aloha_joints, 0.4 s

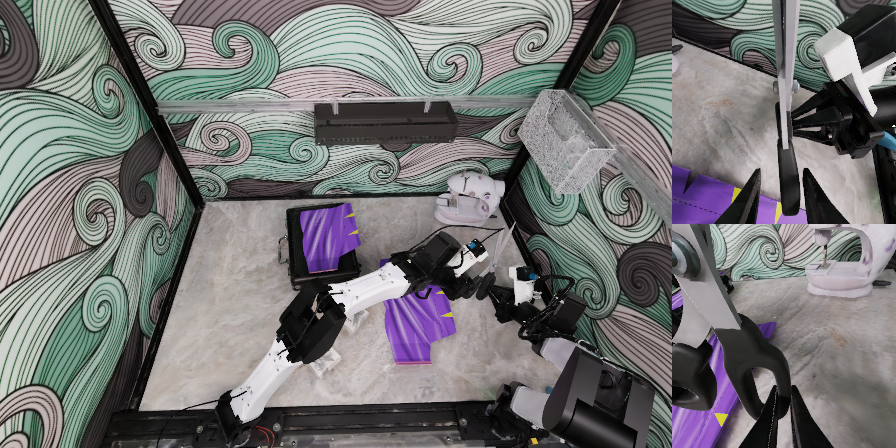R joints -35 71 17 15 -51 -18, 294 -348 99, 85 37 -38, 30 -93 -22, 10. L joints -58 135 115 -16 20 -1, 292 -272 142, 11 -82 -56, -94 -27 22, 35. Camera -116 75 884, 64 -1 -77, -2 -100 -1
[-1.007, 2.358, 2.005, -0.287, 0.356, -0.022, 0.38, -0.604, 1.235, 0.303, 0.257, -0.898, -0.315, 0.11]

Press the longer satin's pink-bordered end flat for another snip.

[-0.998, 2.284, 1.907, -0.309, 0.357, -0.023, 0.38, -0.604, 1.222, 0.311, 0.261, -0.890, -0.315, 0.00]
